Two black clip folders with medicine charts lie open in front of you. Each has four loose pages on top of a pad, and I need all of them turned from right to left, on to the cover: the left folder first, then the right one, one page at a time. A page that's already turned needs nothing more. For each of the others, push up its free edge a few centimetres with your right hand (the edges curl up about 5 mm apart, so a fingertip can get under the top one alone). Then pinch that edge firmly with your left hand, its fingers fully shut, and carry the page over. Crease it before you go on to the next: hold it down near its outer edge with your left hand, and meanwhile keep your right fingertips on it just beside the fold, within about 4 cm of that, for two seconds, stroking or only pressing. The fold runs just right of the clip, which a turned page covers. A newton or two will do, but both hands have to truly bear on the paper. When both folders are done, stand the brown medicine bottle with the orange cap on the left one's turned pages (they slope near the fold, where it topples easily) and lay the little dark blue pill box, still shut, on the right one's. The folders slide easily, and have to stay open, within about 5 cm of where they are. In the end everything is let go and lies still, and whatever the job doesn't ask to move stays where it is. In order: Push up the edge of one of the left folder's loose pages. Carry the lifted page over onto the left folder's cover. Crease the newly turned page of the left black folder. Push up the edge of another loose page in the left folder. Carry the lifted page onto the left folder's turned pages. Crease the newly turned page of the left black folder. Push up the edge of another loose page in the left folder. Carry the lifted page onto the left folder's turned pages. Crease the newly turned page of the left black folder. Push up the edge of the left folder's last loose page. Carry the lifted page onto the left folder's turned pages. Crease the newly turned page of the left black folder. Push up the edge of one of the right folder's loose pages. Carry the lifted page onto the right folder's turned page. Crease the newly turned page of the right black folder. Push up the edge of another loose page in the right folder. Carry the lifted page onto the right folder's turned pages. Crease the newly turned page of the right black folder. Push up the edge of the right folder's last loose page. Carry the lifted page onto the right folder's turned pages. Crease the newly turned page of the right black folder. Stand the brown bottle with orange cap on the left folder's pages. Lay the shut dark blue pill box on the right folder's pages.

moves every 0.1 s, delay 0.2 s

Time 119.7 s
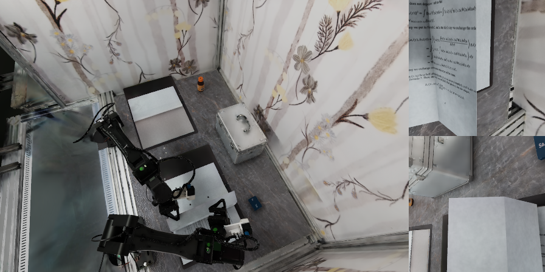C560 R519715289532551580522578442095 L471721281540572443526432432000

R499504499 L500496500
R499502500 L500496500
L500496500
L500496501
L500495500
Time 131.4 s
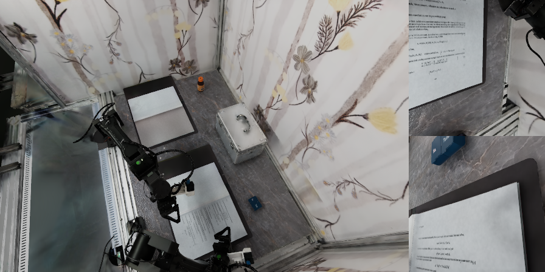C560 R526743267543554573524571434095 L470713283539573443527432432073

R502498500
R501498500
hold
hold
R500499503501501502500
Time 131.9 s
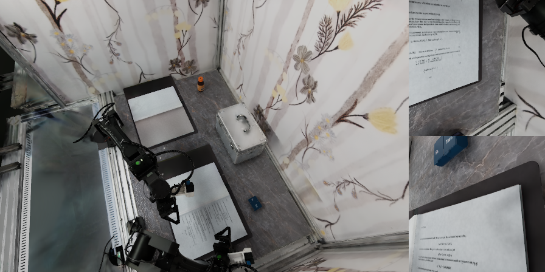C560 R526743267543553573524571434095 L470713282539572443526431432073

R500499507502501504500
R500499513502499504500
R499499517502498503500
R499499519500494500500
R498500518498492496500
R497497517498495496500
R495495517498498497500
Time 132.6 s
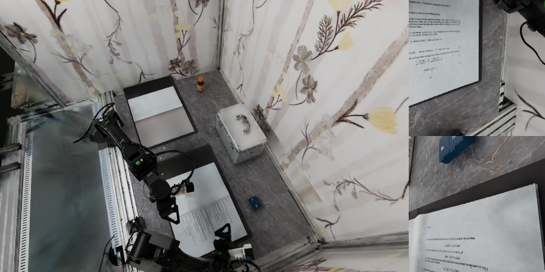C560 R526743271539553575526572436095 L470713282539572443526431432073

R493488518500500500500
R492481517501501502500
R494467516502501503500
R493458515503502505500
R492454518504502507500
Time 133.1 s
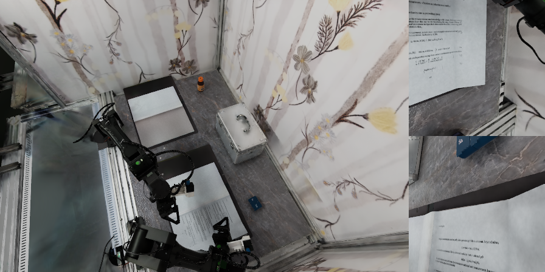C560 R525739277537552577528572437095 L470713282539572443526431432073

R493452520505501508500
R490460526505501507500
R486468530505501507500
R483472533504500506500
R482474533504500506500
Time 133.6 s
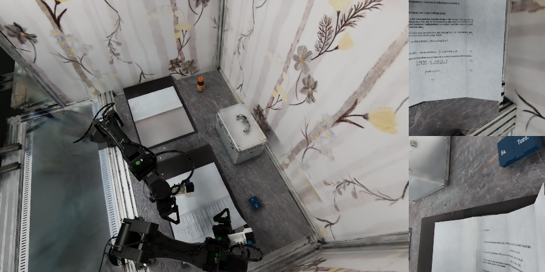C560 R523724285534551579524577440095 L470713282539572443526431432073

R484481526503501505500
R487487519502502505500
R492494510501502503500
R496497505
R497499502
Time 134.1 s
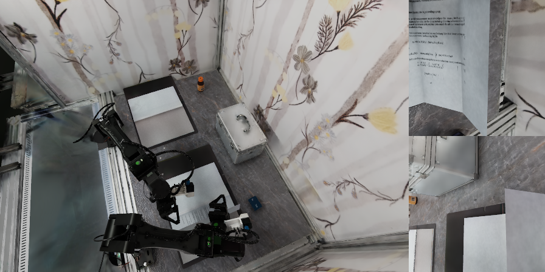C560 R519717295530549582521580444095 L470713282539572443526431432073

R497499502
R497499502
R497498502
R498498501
hold
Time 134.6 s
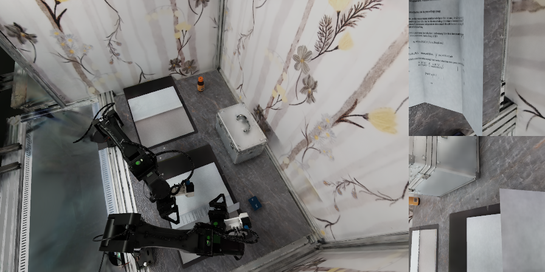C560 R518717296530549582519581445095 L470713282539572443526432432073

hold
R501502499
R500502499
hold
hold
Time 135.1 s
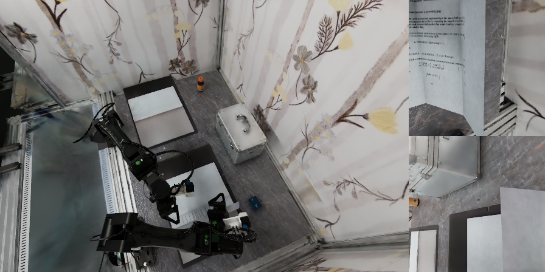C560 R518716296531549581520580444095 L470713282539572443526432432073

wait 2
L503512493501500501500
L507524487503499502500
L511533478
L511543472502500501500
L506546476502500502482
L504540481501500502482
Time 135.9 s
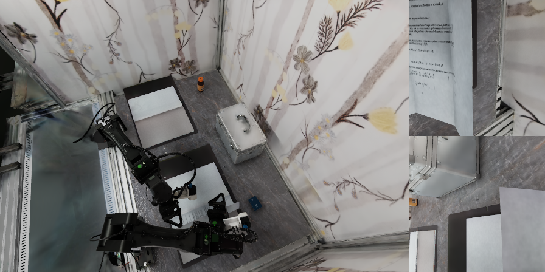C560 R518716296531549581520580444095 L474715278541571443525431432073

L503524488499500501467
L503512492498499500477
L502507495497499500465
L501509497498499500476
L499508499499499501478
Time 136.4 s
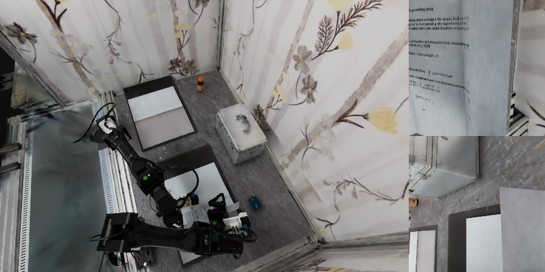C560 R518716296531549581520580444095 L475726274539573444525433430022

L500498499498499500490
L500493499
L499495500
R501499495 L497488505
R503499490 L496481510498500499500
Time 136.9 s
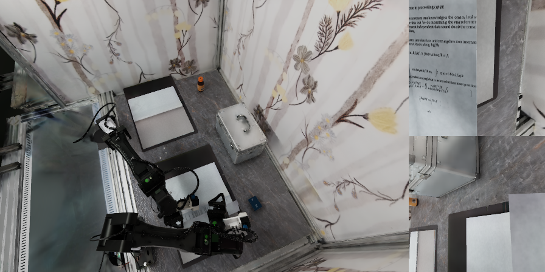C560 R518716296531549581520580444095 L474730274539574444526434430000

R504498486 L492474519499500500500
R507496483 L490468524
R508496488 L492475517
R505498495 L496485509
R503500500 L499494501
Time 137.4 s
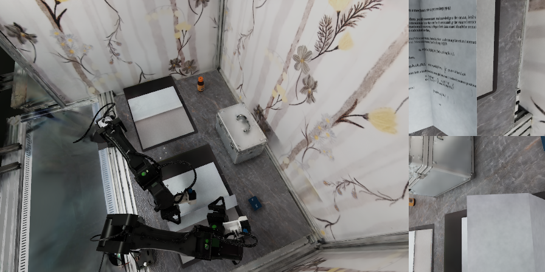C560 R518716291532551580520579442095 L471723280539574445527434430000

R503499501
R505499501
R505499500 L500497499
R505499500 L500497499
R503498500 L500497499
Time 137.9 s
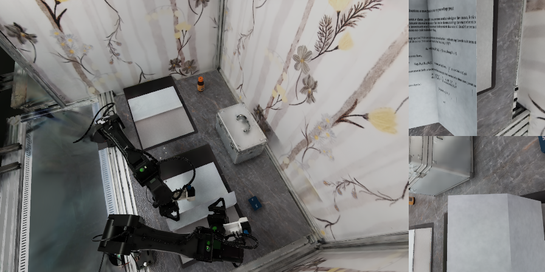C560 R518716291531550581520580443095 L471722281539574445527434430000

R501498500 L500497499
L500496499
L501496500
L501496500
L500496499
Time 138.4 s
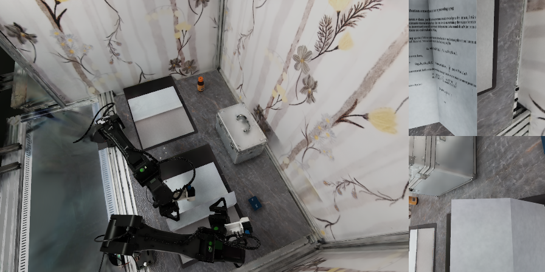C560 R519716291531549582520580444095 L471723281539574445527434430000

L498494505500500500500
L495493511502500500500
L490491523505500502500
L487491531507501503500
R500501501499500500494 L483494539511501505500
R500503502498500500494 L481499543514500506500
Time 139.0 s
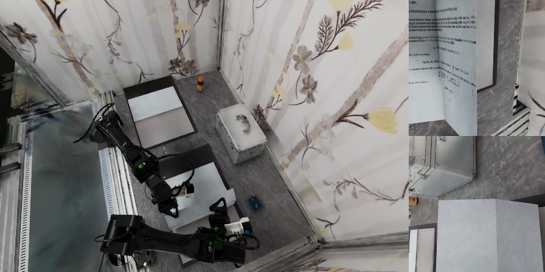C560 R519716291531549582520580444095 L469719286538575446527435429000

R499507506496500500483 L481507545517500507500
R498511509495500500486 L480515547520500508500
R497517511493500500474 L480524546523500509500
R495521514491500500481 L480528547525500510500
R494523513490500500474 L485529538523500509500
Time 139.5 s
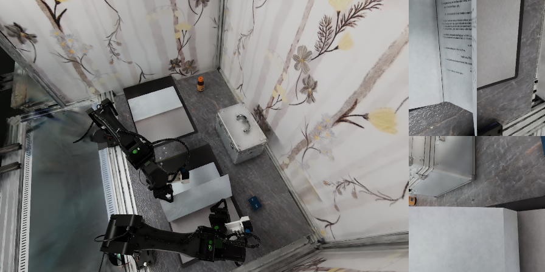C560 R519717293530551581522579443067 L463715300534583457530447421000

R495522513490501499484 L489527531521500507500
R496521511490501498478 L493527523515500504519
R497521511490501497486 L496530518510500502519
R498519510490501497482 L490540528515500505531
R498520510490502497489 L485539539519499507518
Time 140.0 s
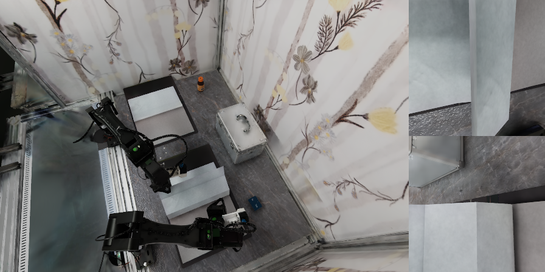C560 R517725299527558577523573436029 L460722309528592471532463413018

R498521510490502497488 L484526549526499508523
R498522510490502497493 L480519558532499510514
R499522509491502497494 L483524556532498509517
R500523508491502497500 L486533550530498508510
R499525508491502498500 L489544541527498508506
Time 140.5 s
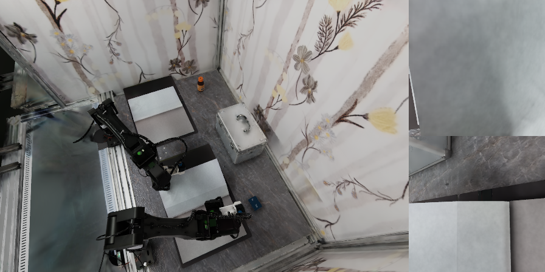C560 R515732305527564572527566430010 L454731323520598492533486407053

R499527508491502499500 L489551536526498509500
R498529508491502499500 L493550526521499508500
R498530507491502499500 L497545518516499507500
R498527505492502499492 L496538515513499505500
R499524504493503499492 L495535515511499505500
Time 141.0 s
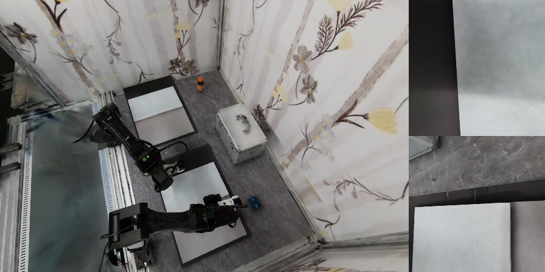C560 R514739309527569567530560426008 L453742330515598509534504406058

R500519501494503499500 L493534516511499505500
R500516500495503499500 L491535517512499506500
R500512499496503499500 L492531516511499506500
R499511498496503500500 L492526515511499505500
R498510498497502501500 L493521514510499504500
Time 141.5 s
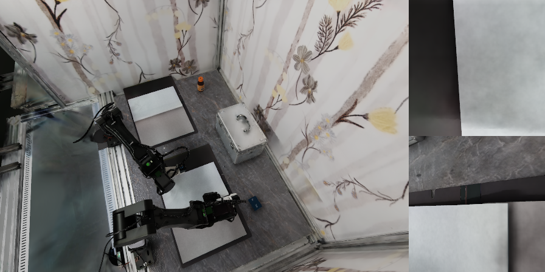C560 R514743311528572564530556423000 L453747330513599512534507406059

R497510498497502501500 L494519514509499504500
R497509498497502501500 L494519514510499504500
R497509498497502501500 L493519514510499504500
R498508498 L493516513509499504500
R499506498 L494509511507499503500
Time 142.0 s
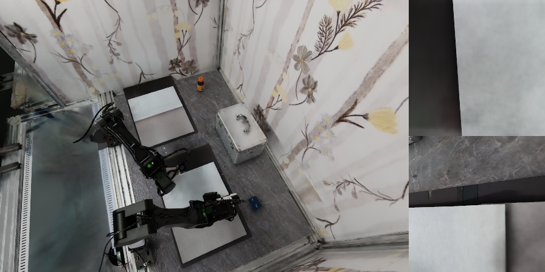C560 R514744311528573562530555422000 L452751331511598515533510406059

R500503499 L494508510506499503500
L495508510506499503500
L495508510506499503500
L495508510505499503500
L495508510505499503500
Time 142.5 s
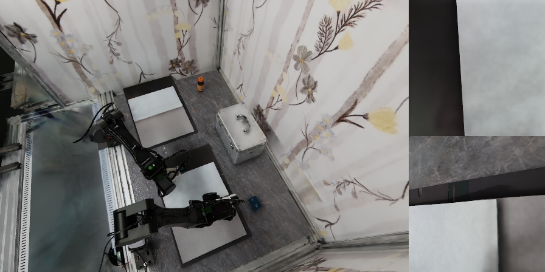C560 R514746310529574561528554421000 L452751331511598516533512406059

L495508510504499503500
L495508510504499503500
L495508510504499503500
L495508510504499503500
L495508510504499503500
R499505501 L494508510504499503500
R499511500 L494509510504499503500
R495517497499500503500 L493510510505499504500
R492519494497501505500 L493511511505499504500
R491517493496502505500 L492512511505499504500
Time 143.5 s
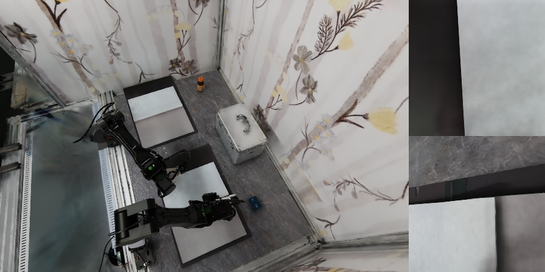C560 R514747311529574561529554421000 L452751331511598516533512407059

R490518492496502506500 L492513512505499505500
R489518492495502507500 L491514512505499505500
R488519491495502508500 L490515512505499505500
R488520491494502508500 L490516513506499506500
R487521490494502508500 L490517513506499506500
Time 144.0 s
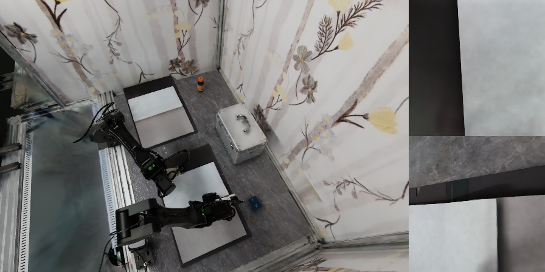C560 R514748311529573562529555422000 L452751331511598517534512407059

R486522490494502509500 L489517513506499506500
R486523489494502509500 L489518514506499507500
R485523489493502510500 L488519514506499507500
R484524489493502510500 L488520514506499507500
R483525488493503510500 L487521514507499507500
R483526488493503511500 L487522515507499508500
R484525488493502510500 L487521515507499508500
R485524489493502510500 L488520514506499507500
R486523489493502509500 L488519514506499507500
R486522490494502509500 L489518513506499507500
R487521490494502509500 L489517513506499506500
R488520490494502508500 L490516513506499506500
R488520491494502508500 L490516512505499506500
R488519491495502508500 L491515512505499505500
R489518492495502507500 L491514512505499505500
R490517492495502507500 L492513512505499505500
R491516493495502507500 L492512511505499505500
R491515493496501506500 L493511511505499504500
R499504498499500501500 L498501507502499501500
R506493503502499497500 L504490504500499497500
R507485503502500497500 L504482504
R506478502501500497500 L504475504
R506467502501500497500 L504464504
R507456502501499497500 L506455497497499497500
R507454503502499496500 L508454491494500496500
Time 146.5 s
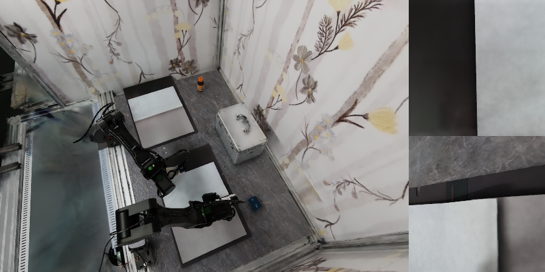C560 R513747311528573562529555422000 L451749335510597523534518408059

R505460502501500497500 L507459491493500496500
R500475500 L504470493494500497500
R499484500 L504477492493500497500
R501487500 L506479490492500496500
R503485501 L507481489492500495500
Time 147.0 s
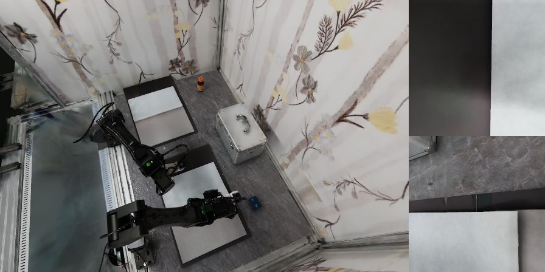C560 R515737312529573562530555422000 L451741335509596525534520408059

R505484501501500497500 L508481488491500495500
R505484502501500496500 L508481488491500495500
R505485502502500496500 L508481488491500495500
R503490501501500497500 L507483489492500495500
R502495500 L504485491493500496500
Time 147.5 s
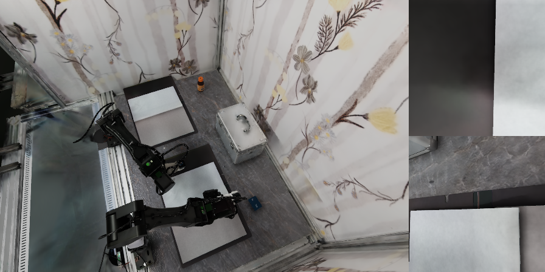C560 R515735312530572563530555422000 L452740335510597524534519408059

L502489493495500498500
L501495496497500499500
L500501498
L499503500
L499503501
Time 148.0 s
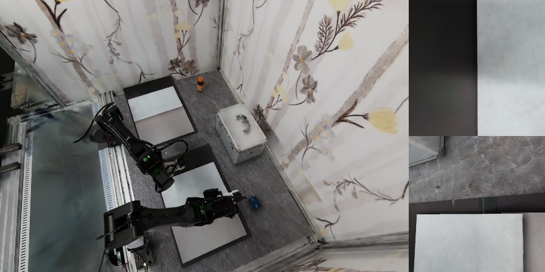C560 R515733312531571563531555422000 L454735332514598517535511407059

L498503502
L498503502
L498503502
L498503502
L499502501
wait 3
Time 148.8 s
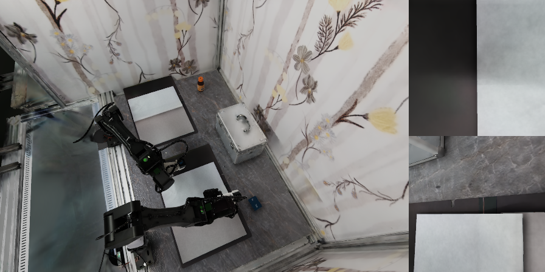C560 R515733312531571563531555422000 L453736332514598517535511407059

R510502497495499499514 L502497514
R520502493490498498514 L505492527501499498500
R540505485480496496539 L511483552501499496500
R551512477472494496529 L518472568500498492500
R556518470466494496540 L523467577501499489506
R555521464463494497530 L526469579502500488506
R544523464465494499534 L526476577503502488506
